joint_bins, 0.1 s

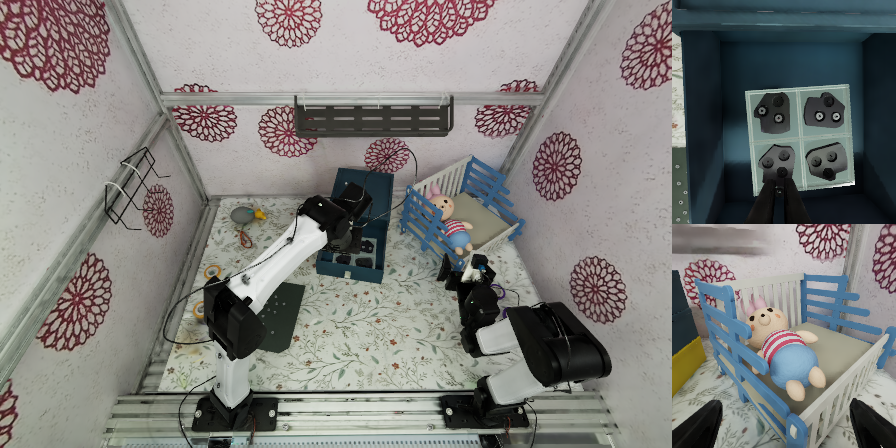R joints 6 90 9 78 15 2, 357 -311 143, 99 -15 -4, -15 -99 -1, 94. L joints -40 110 115 -72 -9 -27, 352 35 226, 39 -14 -91, -22 -97 5, 6. Camera -116 62 882, 64 -1 -77, -1 -100 0

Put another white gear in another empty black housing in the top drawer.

128 128 128 128 128 128 255 128 131 127 128 128 128 0
